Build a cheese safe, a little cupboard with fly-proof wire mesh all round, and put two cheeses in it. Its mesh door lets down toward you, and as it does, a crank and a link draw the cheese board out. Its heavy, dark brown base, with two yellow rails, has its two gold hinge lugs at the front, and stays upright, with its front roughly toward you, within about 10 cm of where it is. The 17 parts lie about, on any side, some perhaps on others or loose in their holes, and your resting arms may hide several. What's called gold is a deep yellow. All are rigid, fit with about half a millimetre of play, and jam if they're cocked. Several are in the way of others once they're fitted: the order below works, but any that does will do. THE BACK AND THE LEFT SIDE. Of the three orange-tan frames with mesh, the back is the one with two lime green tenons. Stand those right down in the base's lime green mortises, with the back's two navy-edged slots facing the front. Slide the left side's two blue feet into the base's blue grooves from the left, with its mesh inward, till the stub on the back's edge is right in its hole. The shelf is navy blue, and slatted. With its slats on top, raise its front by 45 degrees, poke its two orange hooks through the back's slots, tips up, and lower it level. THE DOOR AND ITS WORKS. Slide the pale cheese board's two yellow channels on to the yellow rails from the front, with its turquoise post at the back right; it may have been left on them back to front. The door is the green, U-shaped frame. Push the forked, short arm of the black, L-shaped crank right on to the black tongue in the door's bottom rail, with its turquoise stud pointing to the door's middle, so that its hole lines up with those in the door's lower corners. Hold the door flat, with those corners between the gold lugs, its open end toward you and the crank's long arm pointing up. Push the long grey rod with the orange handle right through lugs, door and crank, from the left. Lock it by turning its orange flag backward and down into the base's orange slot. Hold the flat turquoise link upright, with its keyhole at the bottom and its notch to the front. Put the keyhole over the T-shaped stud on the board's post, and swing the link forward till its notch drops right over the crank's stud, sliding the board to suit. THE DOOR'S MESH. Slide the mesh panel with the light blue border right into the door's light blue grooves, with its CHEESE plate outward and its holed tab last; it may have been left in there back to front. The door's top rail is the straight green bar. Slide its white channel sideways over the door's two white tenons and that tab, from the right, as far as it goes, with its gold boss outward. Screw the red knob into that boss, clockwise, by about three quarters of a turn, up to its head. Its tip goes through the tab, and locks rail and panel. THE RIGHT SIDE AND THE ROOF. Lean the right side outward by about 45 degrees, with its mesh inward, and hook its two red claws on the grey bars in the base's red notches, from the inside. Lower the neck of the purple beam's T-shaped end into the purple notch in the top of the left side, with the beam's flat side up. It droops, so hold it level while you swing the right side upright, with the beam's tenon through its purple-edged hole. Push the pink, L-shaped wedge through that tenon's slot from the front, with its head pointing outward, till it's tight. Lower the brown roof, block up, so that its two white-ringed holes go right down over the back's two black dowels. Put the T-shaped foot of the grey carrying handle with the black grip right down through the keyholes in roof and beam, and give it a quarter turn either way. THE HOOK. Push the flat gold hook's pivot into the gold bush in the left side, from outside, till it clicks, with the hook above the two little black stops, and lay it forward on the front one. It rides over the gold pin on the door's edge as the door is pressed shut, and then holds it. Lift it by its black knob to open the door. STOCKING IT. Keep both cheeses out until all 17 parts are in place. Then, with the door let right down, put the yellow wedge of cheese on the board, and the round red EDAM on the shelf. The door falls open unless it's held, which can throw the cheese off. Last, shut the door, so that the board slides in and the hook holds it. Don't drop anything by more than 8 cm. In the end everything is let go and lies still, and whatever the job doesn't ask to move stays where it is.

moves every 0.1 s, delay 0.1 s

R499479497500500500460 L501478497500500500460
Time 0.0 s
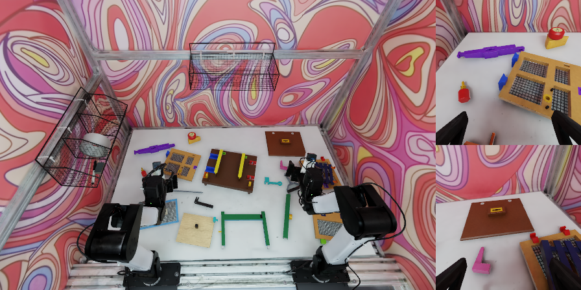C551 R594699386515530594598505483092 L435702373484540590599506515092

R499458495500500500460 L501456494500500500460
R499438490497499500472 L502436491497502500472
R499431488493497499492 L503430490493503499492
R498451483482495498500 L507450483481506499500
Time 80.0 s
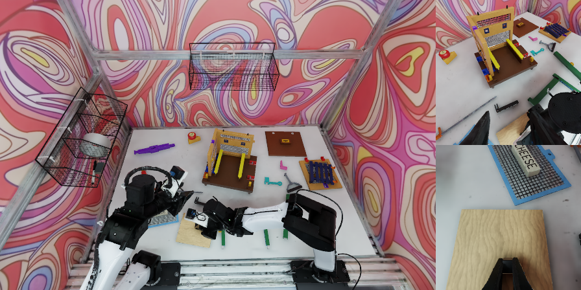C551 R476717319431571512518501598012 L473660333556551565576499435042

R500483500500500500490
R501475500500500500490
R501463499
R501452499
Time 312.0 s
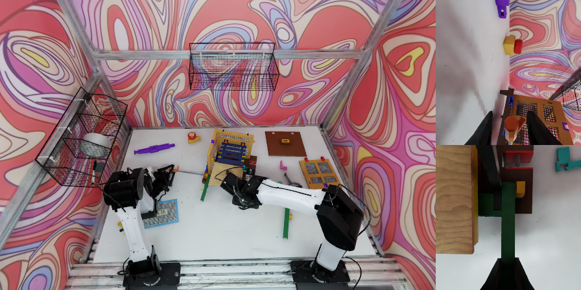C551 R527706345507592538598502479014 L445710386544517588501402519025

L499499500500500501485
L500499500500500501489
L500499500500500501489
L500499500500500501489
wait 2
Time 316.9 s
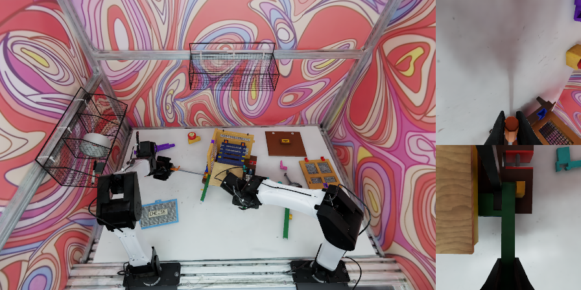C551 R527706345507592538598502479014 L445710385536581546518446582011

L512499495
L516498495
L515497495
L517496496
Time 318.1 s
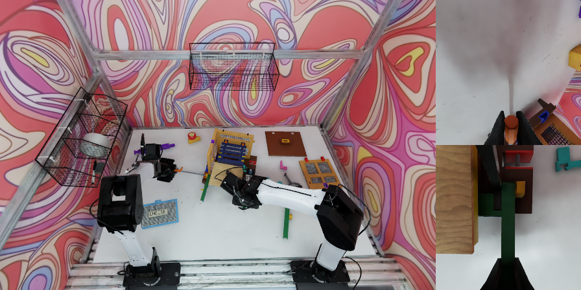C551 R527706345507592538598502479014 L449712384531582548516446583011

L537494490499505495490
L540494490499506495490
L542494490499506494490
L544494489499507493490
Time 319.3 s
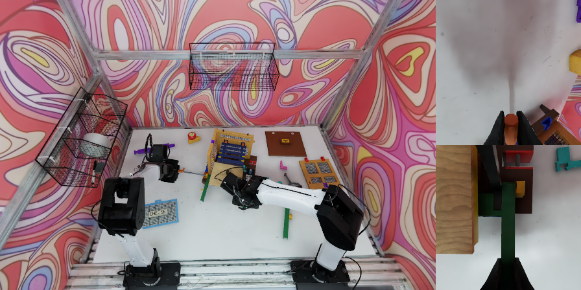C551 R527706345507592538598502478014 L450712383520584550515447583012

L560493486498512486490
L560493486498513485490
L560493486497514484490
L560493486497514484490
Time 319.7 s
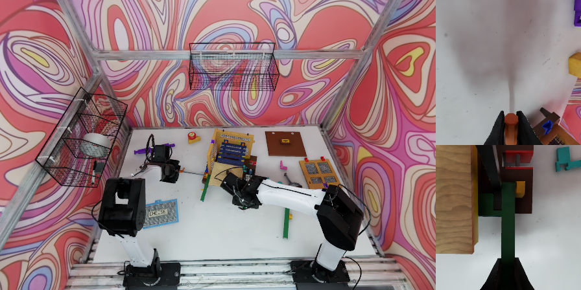C551 R527706345507592538598502478014 L450712383516585551515447583012

L560493486498514484490
L560493486498514484490
L560493486497514484490
L560493486497514484490
L551492488498512487490
L542492490499510489490
L535491491499508492490
L528491493500506495490
L522490494500505497490
L518490495500504498490
L514490496501503499490
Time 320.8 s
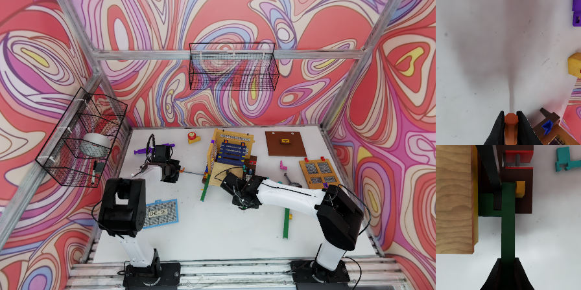C551 R527706345507592538598502479014 L451712383515585551516447583012

L513490497
L509490498501502500490
L505490498501501501490
L502490499501500502490
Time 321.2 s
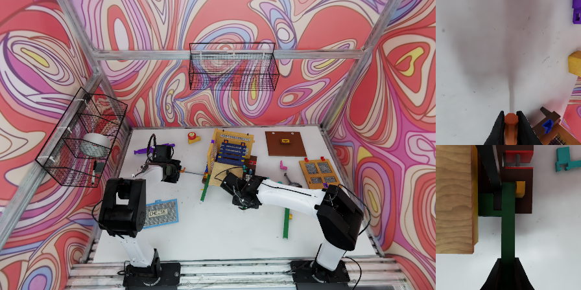C551 R527706345507592538598502479014 L451712383515585551516447583012

L499489500502500503490
L497489500502499504490
L497489500502499504490
L497489500502499504490
L497489500502499504490
L497489500502499504490
L498491500502499503490
L499493501
L500495501
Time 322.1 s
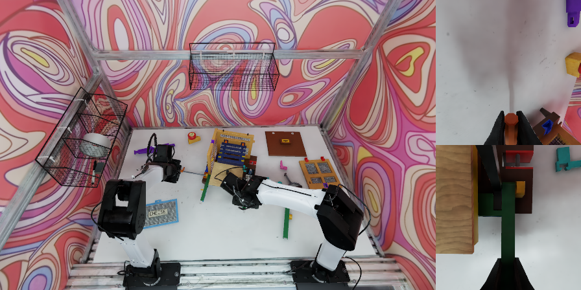C551 R527706345507592538598502479014 L451710383511585552517447583012

L500496501
L500496501
L501497501
L502497501
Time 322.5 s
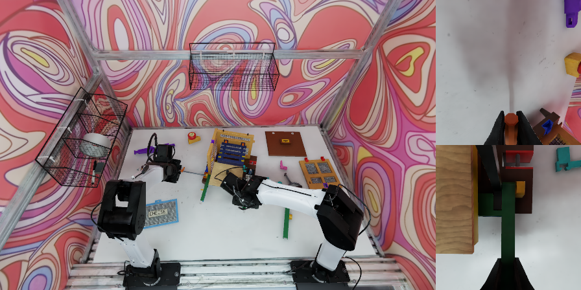C551 R527706345507592538598502479014 L451710383510585552518447583012

L503497501500503496508
L502498501499505493500
L502498501498507490500
L503499502498509488500
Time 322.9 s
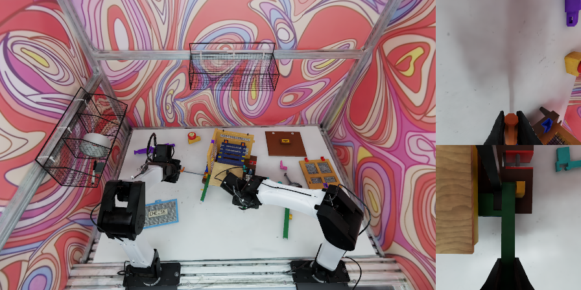C551 R527706345507592538598502479014 L451710383515584551518447583012

L503500502497509488500
L503502503497509488500
L503504503497509488500
L503504503497509488500
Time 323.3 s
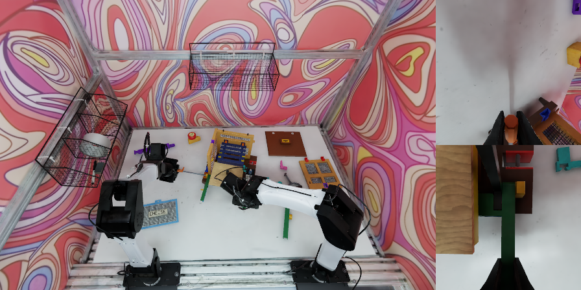C551 R527706345507592538598502479014 L451709382526584548519447583012

L504504502497508487500
L504504503497508487500
L505504502497508487500
L505503503497508486500
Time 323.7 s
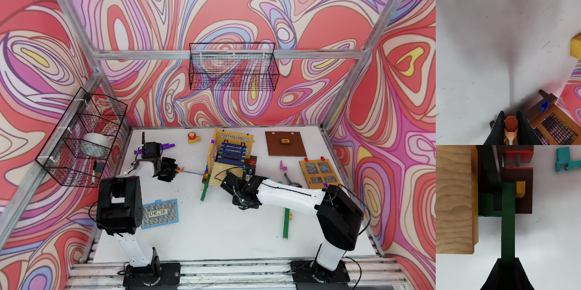C551 R527706345507592538598502479014 L451709382538581544519447582012

L506503502497509486500
L506503502497509485500
L511503501497507488500
L516503499498505491500
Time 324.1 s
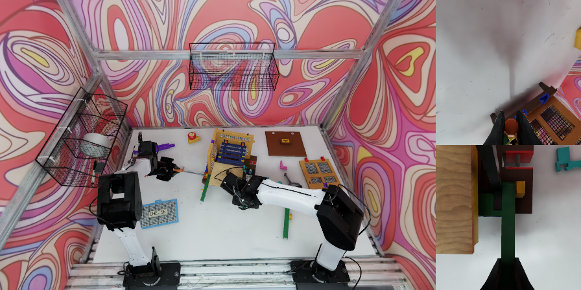C551 R527706345507592538598502479014 L452709382548578539520447582012

L520504499498503494500
L521504498498502494500
L525504497498502494500
L528504496498502494500
L532504494498502493500
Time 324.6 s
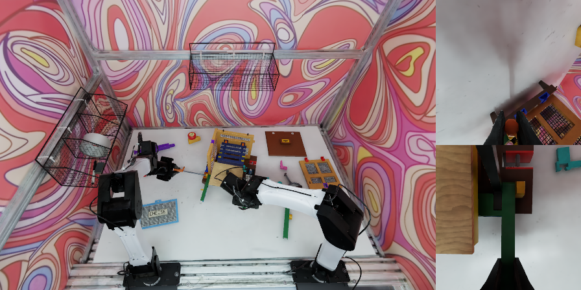C551 R527706345507592538598502479014 L453709382549578539520446582012

L529502494498502494500
L524502494498500494500
L521502495498500495500
L516503497498499496500
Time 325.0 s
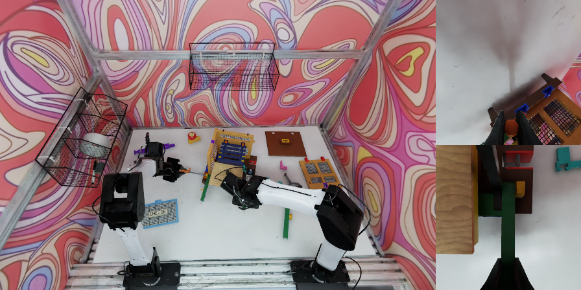C551 R527706345507592538598502479014 L460709381552577538520446582012

L516503497498500496500
L518503496498500496500
L520503496498501496500
L522503496498501496500
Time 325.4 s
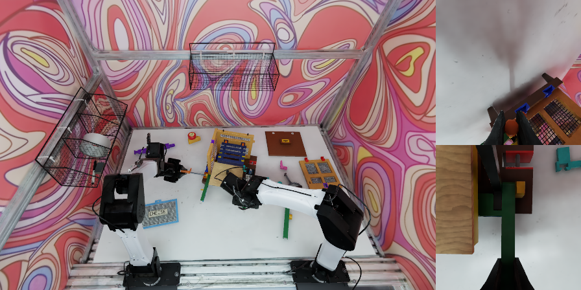C551 R527706345507592538598502479014 L460709381551577538520446582012

L525503495498502495500
L526503494498502494500
L520502495498501495500
L514502496498501495500
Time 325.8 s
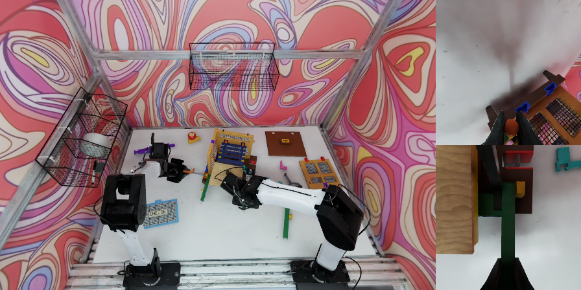C551 R527706345507592538598502479014 L464709380551577538520446582012

L512502497498501495500
L511502497498501495500
L511502497498501495500
L511502497498501495500
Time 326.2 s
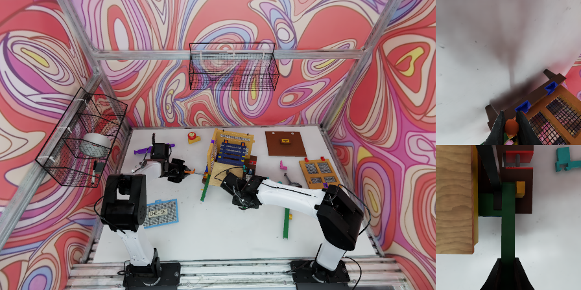C551 R527706345507592538598502479014 L465709380551577538520446582012

L510502497498501496500
L508502498498501496500
L505502498499501497500
L504501499499501497500
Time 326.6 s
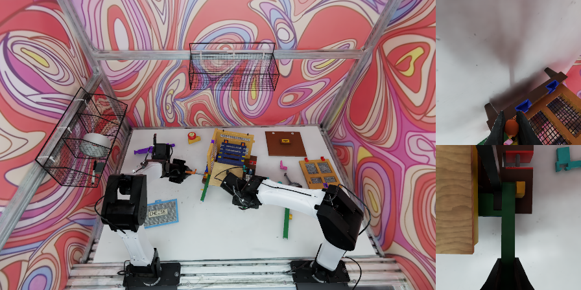C551 R527706345507592538598502479014 L466709380552577537519447582012

L504501499
L503501499
L503501499
L502501500
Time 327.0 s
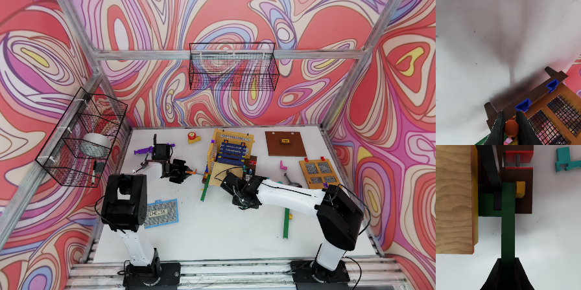C551 R527706345507592538598502479014 L467709379554576537518447583012

hold
hold
L498501501
L498501501
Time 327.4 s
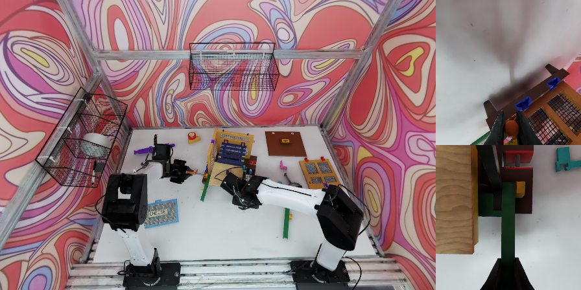C551 R527706345507592538598502478014 L468709379556575536518447583012

L498501501
L498501501
L498501501
L498501501
L498501501
L498500501
L498500501
L499501501
L501501502
L502501502
L503502502
L504502501
L505502501
L503502501
L501502501
L501502501
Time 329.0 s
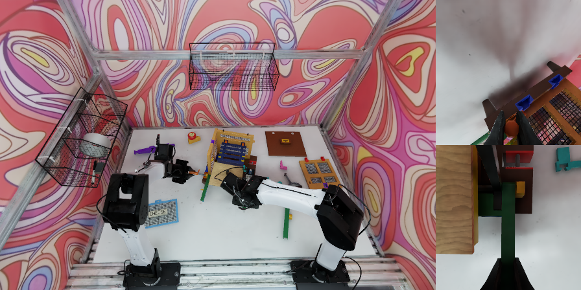C551 R527706345507592538598502479014 L470709379556575535519447582012

L501502501
L502502500
L503502500
L504502500
L505502499
L506502499
L507502499
L507502499
L507502499
L507502499
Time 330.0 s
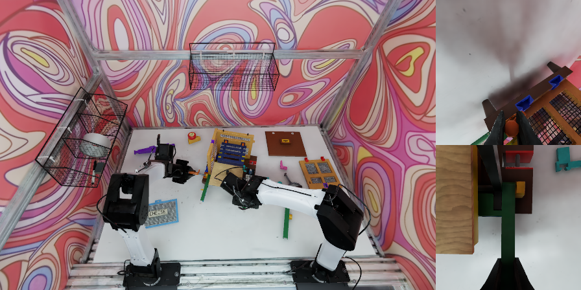C551 R527706345507592538598502479014 L470710379555575536519447583012

L507501499
L506501499
L504501499
hold
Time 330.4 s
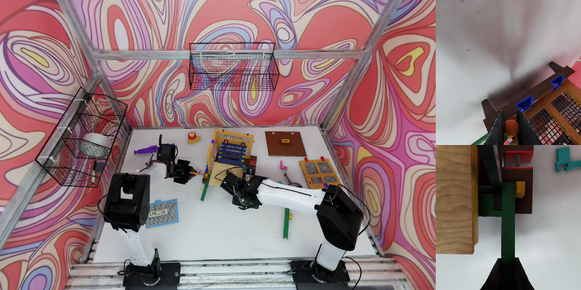C551 R527706345507592538598502479014 L472710379555576536519448583012

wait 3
L503500499
L505500498
L507499498
L509499498
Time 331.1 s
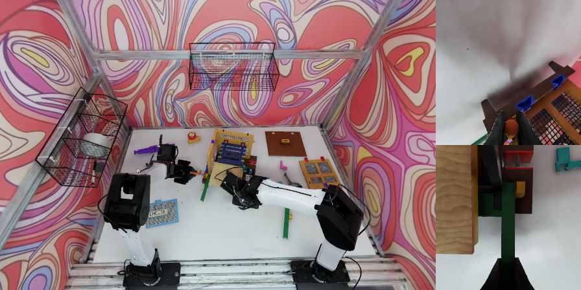C551 R527706345507592538598502479014 L472710379555576536518447583012

L511499497
L513499497
L515499496
L517499496
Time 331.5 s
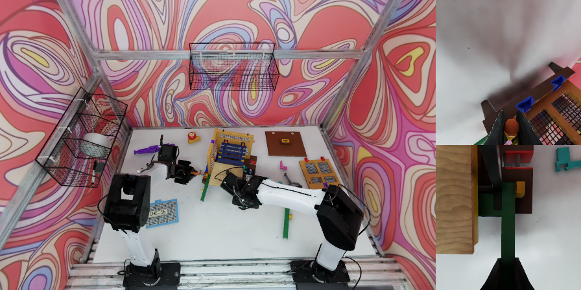C551 R527706345507592538598502479014 L472710379552577537518448583012

L519499495500502498500
L521499495500503497500
L523499494500503496500
L526499493500504496500
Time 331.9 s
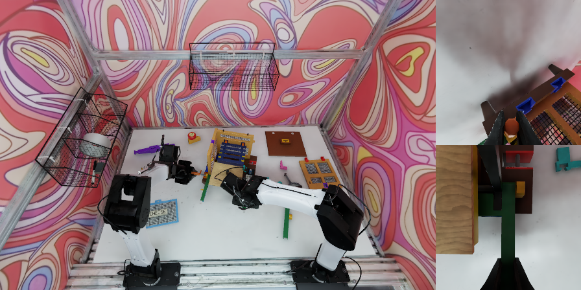C551 R527706345507592538598502479014 L472710379550578538517448584012

L528498493500505495500
L530498492500505495500
L530498492500506494500
L529498492500506493500
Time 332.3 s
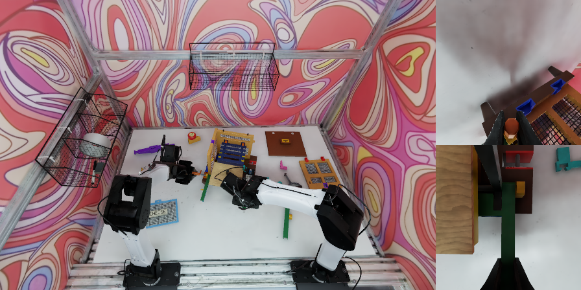C551 R527706345507592538598502479014 L472710379547579539517448584012

L529498492500507492500
L529498492500507492500
L529498492500507492500
L529498492500507492500
L529498492500507492500
L529498492500507492500
L529498492500507492500
L529498492500507492500
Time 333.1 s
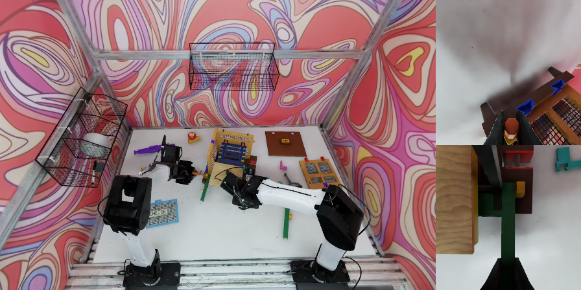C551 R527706345507592538598502479014 L473710379547579540517448584012

L524497492499508491500
L519496493499509490500
L516496492498511489500
L513495491498512488500
L512495492498509490500
L511495493498507493500
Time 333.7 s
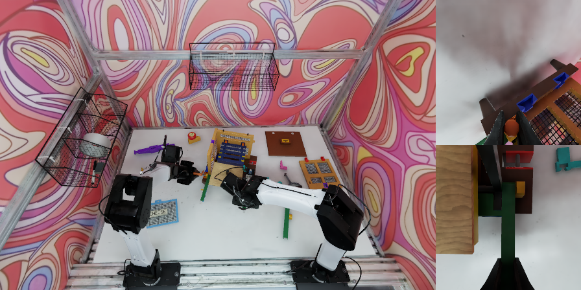C551 R527706345507592538598502479014 L475710378553576537518447583012

L511495493498506494500
L513495493499505495500
L514495492499505495500
L515496492498505495500
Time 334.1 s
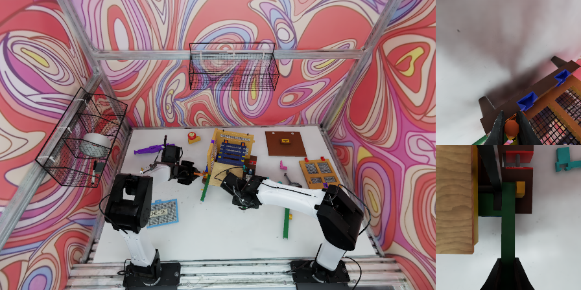C551 R527706345507592538598502479014 L476710378555576536519447583012

L516496491498504495500
L518496490498504495500
L520496490498505495500
L522496490498505495500
L524495489498505495500
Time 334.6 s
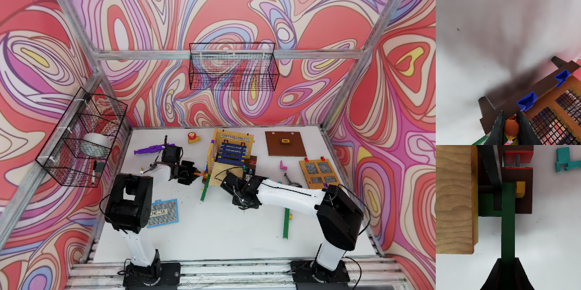C551 R527706345507592538598502479014 L476710378554576536518447583012

L526495489499505495500
L525495489499505495500
L525495489499506495500
L525495489499506494500
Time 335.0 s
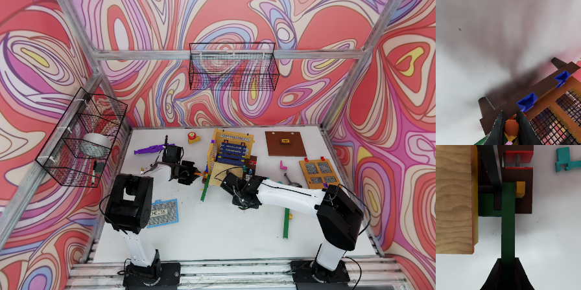C551 R527706345507592538598502479014 L476710378552577537518448583012

L525495489499507493500
L525495489499507493500
L525495489499507493500
L525495489499507493500
L525495489499507493500
L525495489499507493500
L525495489499507493500
L525494488499507493500
L526493487498507492500
L526492487498508492500
L527491486498508492500
L526490486498508491500
L525489486498508491500
L526488485498508490500
L526487485498508490500
L527487485498508490500
L526487485498508490500
L526488485498508490500
L526487485498508490500
L526487485498508490500
L526487485498508490500
L526487485498508490500
L527488485498508490500
L526487485498508490500
L526487485498508490500
R499500499 L526487485498508490500
R497499498 L526487485498508490500
R497499497 L526488485498508490500
R496498497 L526487485498508490500
R496498497 L526488485498508490500
R496498496 L526487485498508490500
R496498496 L526488485498508490500
R496498496 L526488485498508490500
R496498497 L525488485498508490500
R496498497 L525488485498508490500
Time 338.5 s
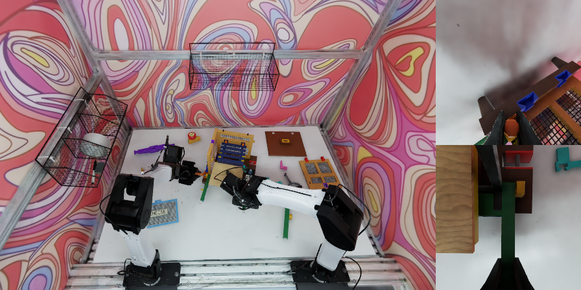C551 R527706345507592538598502478014 L477710378552577537518448583012

R497498497 L525488485498508490500
R497498498 L524488485498508490500
R497498498 L524488485498508490500
R497498498 L524488485498508490500
R498498499 L523488485498508490500
R498499499 L523488486498508490500
R498499499 L523488486498508490500
R499499500 L525488485498508490500
R500499501 L527488484498509490500
R500500501 L526488484498509490500
R500500502 L526488485498509490500
L526488485498509490500
R500500502 L526488485498509490500
R500500502 L526488485498509490500
R500500502 L526488484498509490500
L526488485498509490500
L526488485498509490500
L526488484498509490500
L526488484498509490500
L526488484498509490500
L526488485498509490500
L526488485498509490500
L526488485498509490500
L520490488498507492500
R499500500 L514492491499506493500
L510494493499505494500
L508495494499505494500
R499501500 L508495494499505494500
L509495493499505494500
R499501501 L510494493499505494500
R499502501 L512494492499506494500
R499502501 L512495492499506494500
R499502501 L512495492499505494500
R499503501 L513494491499506494500
R499502501 L515494491498506493500
R499502500 L516493490498506493500
R498502499 L517493490499506493500
R498502499 L519492489498507493500
R498501499 L521492488498507492500
R498501499 L521492488498507492500
R498501499 L522492488498507492500
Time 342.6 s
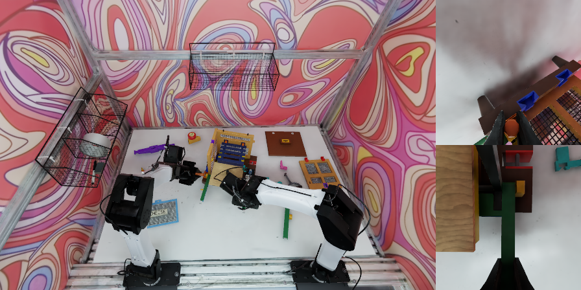C551 R527706344507592538598501478014 L478710378553577537518448583012

R498501499 L521492488498507492500
R498501499 L519492489498507492500
R498501499 L518492489499507492500
L518492489499507492500
L518492489499507492500
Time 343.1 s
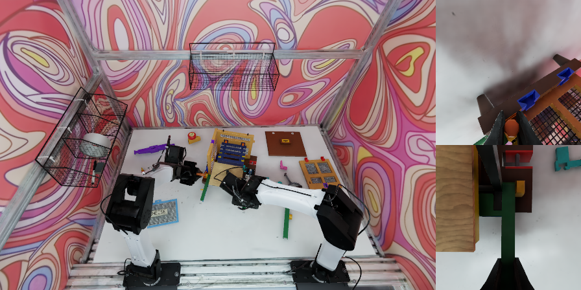C551 R527706344507592538598501478014 L479710377553577537518448583012

L518492489498507492500
L516492489498507493500
L516492489498507493500
L516492489498507493500
L516492489498507493500
L511495492496505495505
L508497495494504497500
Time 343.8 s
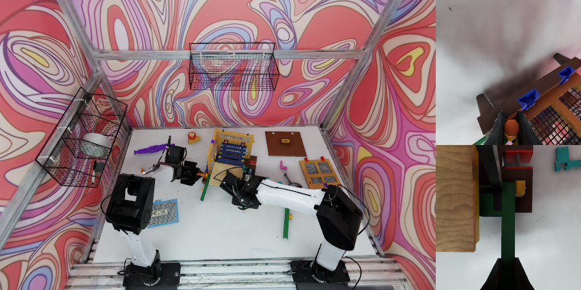C551 R527706345507592538598501478014 L479710377553576537518448583012

L507496496494504497500
L508497495489504498500
L508497493485504499500
L506497494481503500500
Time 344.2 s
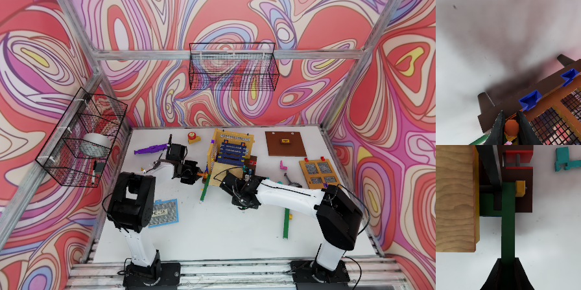C551 R527706345507592538598501478014 L479710377552579531519454586012

L504498495480502500500
L505497494480502501500
L506497494480502501500
L506498494480502501500
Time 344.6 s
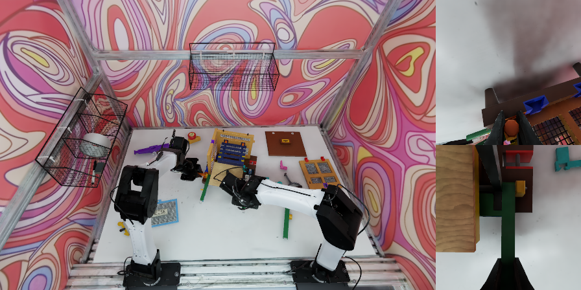C551 R527706345507592538598501478014 L479711377549586514521473594012

L505498494481501501500
L503498495481501502500
L501498496481500502500
L500498496480500503500
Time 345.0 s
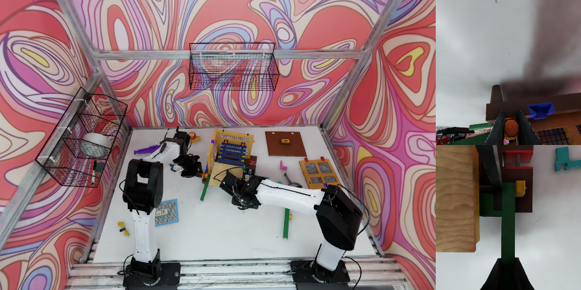C551 R527706345507592538598501478014 L479711376546589497522492597012

L499498497480500503500
L498498497481500504500
L497499497481499504500
L497499498487499503500
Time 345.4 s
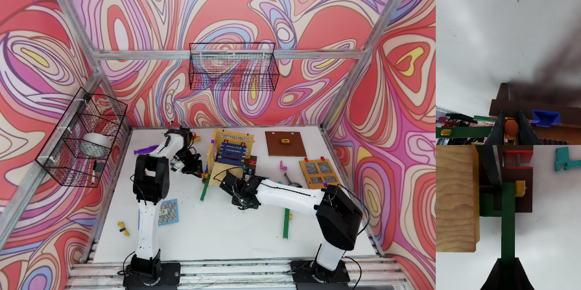C551 R527706345507592538598501478014 L479711375542588478522514597012

L498499499493499502500
L498499500
L498499501
L498499501
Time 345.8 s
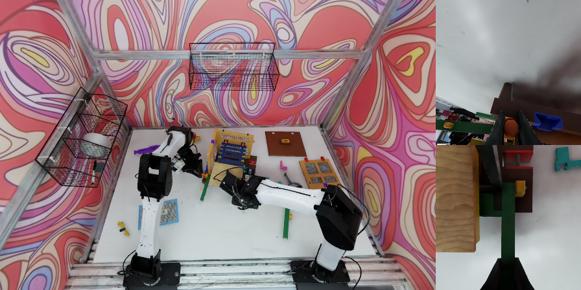C551 R527706345507592538598501478014 L479711375541587472521521595012

L498499501
L498499501
L498499501
L498499501
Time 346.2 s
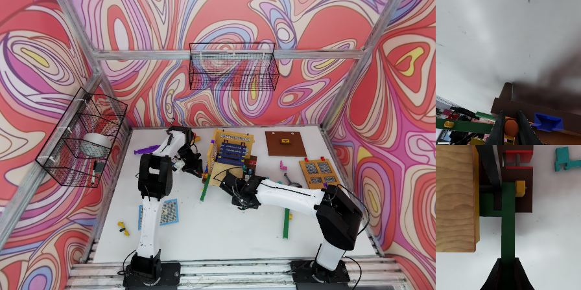C551 R527706345507592538598501478014 L479711375541587471521522595012

L498499501
hold
L498499501
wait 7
L499499500501500500521
L499499500501500500521
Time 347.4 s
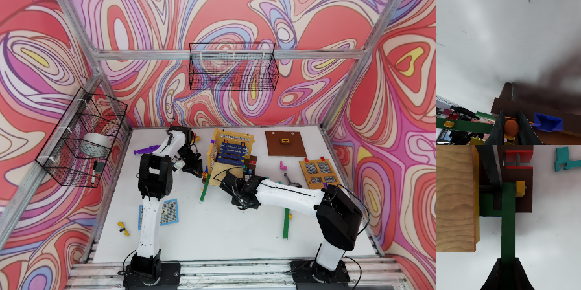C551 R527706345507592538598501478014 L479711375541587471521522595015

L498500500501500500513
L497501498
L497501498
L498500497
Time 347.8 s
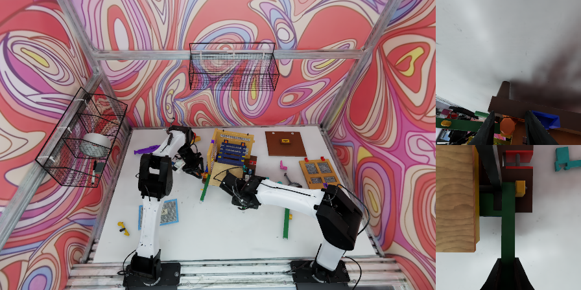C551 R527706345507592538598501478014 L479711376542587472521521596031

L498500497
L498499498
L499498498
L499497499
